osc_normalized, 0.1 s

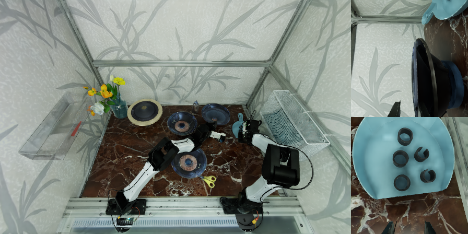R 385 -420 59, 48 -28 -83, -22 -96 20, 34. L 461 -222 116, 72 -68 -13, -11 7 -99, 20. Camera -116 47 890, 64 0 -77, 0 -100 0

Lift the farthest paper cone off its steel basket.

[0.000, 0.000, 0.000, 0.000, 0.000, 0.000, 0.30, 0.000, 0.000, 0.000, 0.000, 0.000, 0.000, 0.97]
